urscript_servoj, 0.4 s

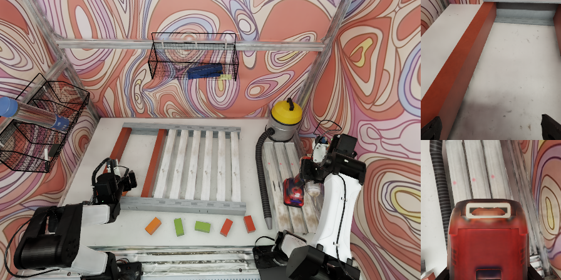R joints -33 61 70 -69 -7 -14, 213 -422 238, 47 -16 -87, -31 -95 0, 56. L joints -2 88 21 41 -7 -1, 377 313 74, 89 10 -45, 9 -100 -3, 94. Camera -118 -16 872, 63 -8 -77, -12 -99 1
servoj([-0.5822, 1.0687, 1.2150, -1.2110, -0.1243, -0.2444]) # right
rq_move(102) # right
servoj([-0.0301, 1.5396, 0.3624, 0.7135, -0.1257, -0.0221]) # left
rq_move(0) # left

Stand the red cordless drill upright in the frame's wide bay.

servoj([-0.5821, 1.0586, 1.3472, -1.1526, -0.1459, -0.2496]) # right
rq_move(213) # right
